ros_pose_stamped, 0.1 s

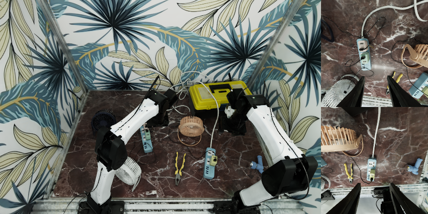R 285 -264 205, 8 4 -100, -15 -99 -6, 59. L 348 64 167, 17 6 -98, 15 -99 -4, 46. Camera -109 59 889, 62 -2 -78, -1 -100 2
right_pose: {position: {x: 0.2849, y: -0.2638, z: 0.2048}, orientation: {x: -0.996, y: 0.075, z: -0.036, w: 0.025}}
right_gripper: {position: 0.0591}
left_pose: {position: {x: 0.3479, y: 0.0640, z: 0.1665}, orientation: {x: -0.993, y: -0.074, z: -0.089, w: 0.025}}
left_gripper: {position: 0.0464}

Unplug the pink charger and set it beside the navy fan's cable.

right_pose: {position: {x: 0.2667, y: -0.1881, z: 0.2020}, orientation: {x: -0.994, y: 0.106, z: -0.020, w: 0.016}}
right_gripper: {position: 0.0601}
left_pose: {position: {x: 0.3850, y: 0.1034, z: 0.1469}, orientation: {x: -0.995, y: -0.092, z: -0.038, w: 0.011}}
left_gripper: {position: 0.0460}
